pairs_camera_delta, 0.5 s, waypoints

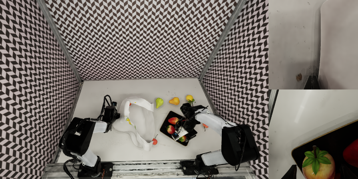R 317 304 820, -10 79 61, -49 -57 66, 61. L -139 192 964, 16 -9 98, 98 13 -14, 2. Camera 889, -2 -63 -77

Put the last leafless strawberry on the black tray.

R: position x=-97 y=-74 z=-50 rotation rx=+4.1 ry=+16.0 rz=+30.0 grip=+22 | L: grip=-2
